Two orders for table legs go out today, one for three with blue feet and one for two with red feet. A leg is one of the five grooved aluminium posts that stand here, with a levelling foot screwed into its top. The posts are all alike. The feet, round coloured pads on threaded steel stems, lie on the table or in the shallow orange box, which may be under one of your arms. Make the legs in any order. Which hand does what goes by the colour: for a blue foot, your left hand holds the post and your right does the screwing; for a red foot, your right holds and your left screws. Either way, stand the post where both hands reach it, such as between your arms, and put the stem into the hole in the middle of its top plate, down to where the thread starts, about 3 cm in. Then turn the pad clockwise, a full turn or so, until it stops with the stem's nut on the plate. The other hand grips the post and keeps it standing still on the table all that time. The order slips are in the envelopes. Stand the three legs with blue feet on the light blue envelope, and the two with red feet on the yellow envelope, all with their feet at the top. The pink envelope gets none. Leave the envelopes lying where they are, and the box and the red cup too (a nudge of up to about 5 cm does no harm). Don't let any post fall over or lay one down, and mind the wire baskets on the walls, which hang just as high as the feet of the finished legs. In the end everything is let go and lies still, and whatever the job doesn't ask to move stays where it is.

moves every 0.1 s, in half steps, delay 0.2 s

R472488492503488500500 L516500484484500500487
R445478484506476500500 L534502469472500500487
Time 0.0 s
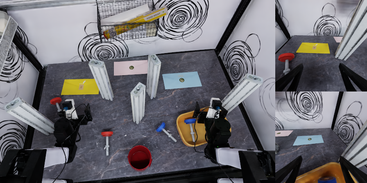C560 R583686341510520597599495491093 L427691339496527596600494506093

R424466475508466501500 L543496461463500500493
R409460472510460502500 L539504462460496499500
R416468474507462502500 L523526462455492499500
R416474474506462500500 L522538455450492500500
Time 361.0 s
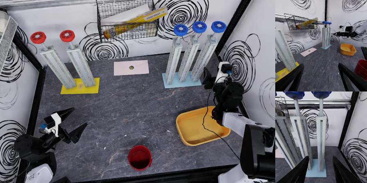C560 R586661376491502600600500509059 L443660313571498570570500429089

R506490469
R503492476
R505492478
R505490478
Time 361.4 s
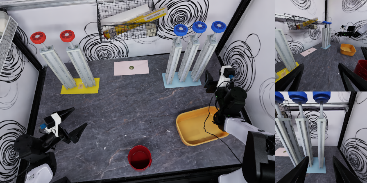C560 R586660370491501600600500509059 L443660313571498570570500429089

R505490475
R505490475
R503490482
R504492489
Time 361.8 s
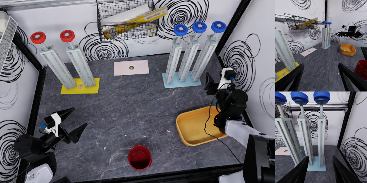C560 R586660367490500600600500510059 L443660313571498570570500429089

R504492492
R503494495
R505494493
R505494493
R503494495
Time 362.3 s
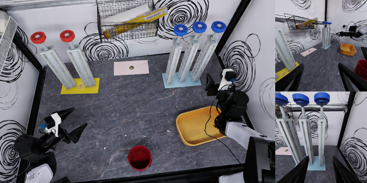C560 R586660366490500600600500510059 L443660313571498570570500429089

R500494497
R499496498
hold
hold
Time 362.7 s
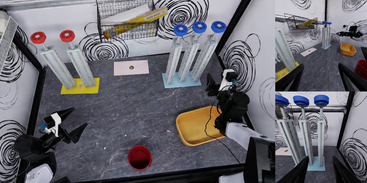C560 R587659365491499600600499509059 L443660313571498570570500429089

hold
hold
hold
hold
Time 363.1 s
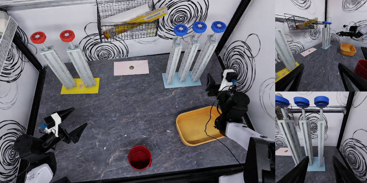C560 R587659365491498600600499509059 L443660313571498570570500429089

hold
hold
hold
hold
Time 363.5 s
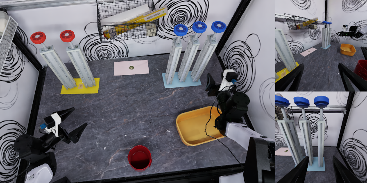C560 R587659365491498600600499509059 L443660313571498570570500429089

hold
hold
hold
hold
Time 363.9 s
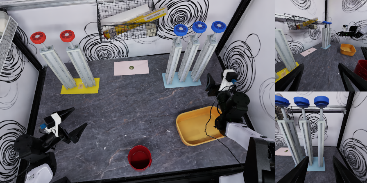C560 R587659365491498600600499509059 L443660313571498570570500429089

done
